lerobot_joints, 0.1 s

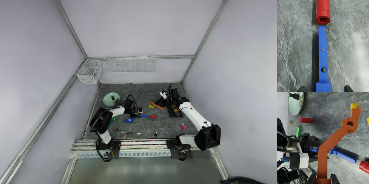R joints 13 77 64 -43 -39 28, 297 -124 204, 28 72 -63, 7 -67 -74, 18. L joints -29 100 51 -16 39 55, 257 35 44, -4 -72 -70, -100 6 0, 41. Camera -108 38 889, 62 0 -78, -2 -100 -1
{"right_j1.pos": 13.2, "right_j2.pos": 77.2, "right_j3.pos": 63.7, "right_j4.pos": -42.8, "right_j5.pos": -39.4, "right_j6.pos": 28.4, "right_grip.pos": 19, "left_j1.pos": -29.4, "left_j2.pos": 99.7, "left_j3.pos": 51.0, "left_j4.pos": -15.7, "left_j5.pos": 39.0, "left_j6.pos": 54.9, "left_grip.pos": 44}

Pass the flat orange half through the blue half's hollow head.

{"right_j1.pos": 13.2, "right_j2.pos": 77.2, "right_j3.pos": 63.7, "right_j4.pos": -42.8, "right_j5.pos": -39.4, "right_j6.pos": 28.4, "right_grip.pos": 0, "left_j1.pos": -30.4, "left_j2.pos": 101.1, "left_j3.pos": 50.3, "left_j4.pos": -12.6, "left_j5.pos": 37.5, "left_j6.pos": 53.3, "left_grip.pos": 44}
